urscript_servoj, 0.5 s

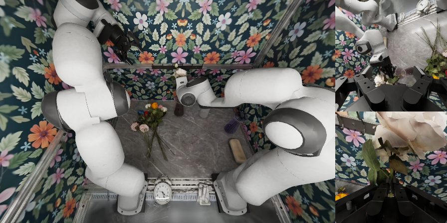R joints 40 1 -11 -127 -104 156 63, 587 -6 345, 88 3 -47, 13 -98 17, 6. L joints -19 13 40 -67 -50 50 142, 492 240 604, -31 -64 -70, 0 74 -68, 85. Camera -91 84 916, 61 0 -79, 0 -100 0
servoj([0.7005, 0.0163, -0.1835, -2.2092, -1.8216, 2.7156, 1.0987]) # right
rq_move(238) # right
servoj([-0.3258, 0.2356, 0.7028, -1.1735, -0.8802, 0.8801, 2.4702]) # left
rq_move(0) # left

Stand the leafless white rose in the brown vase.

servoj([0.6966, 0.0480, -0.1921, -2.1801, -1.7746, 2.7514, 1.0520]) # right
rq_move(190) # right
